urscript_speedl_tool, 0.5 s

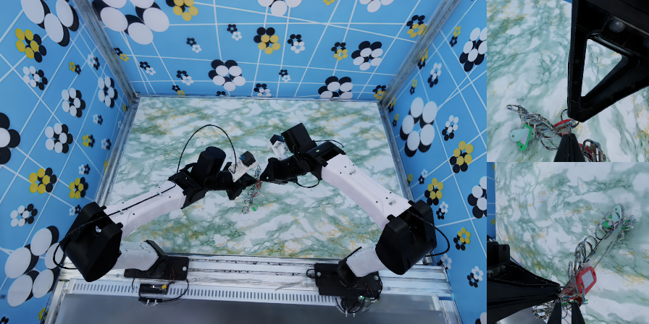R 60 746 369, -63 77 8, 77 61 18, 8. L 22 760 365, 82 53 23, 35 -13 -93, 1. Camera 918, -1 87 50, 100 1 0

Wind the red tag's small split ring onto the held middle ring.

speedl(in_tool([-0.003, 0.001, 0.005, 0.00, 0.39, 0.01]), a=5) # right
rq_move(234) # right
speedl(in_tool([0.000, 0.000, -0.001, 0.03, 0.00, -0.28]), a=5) # left
rq_move(255) # left
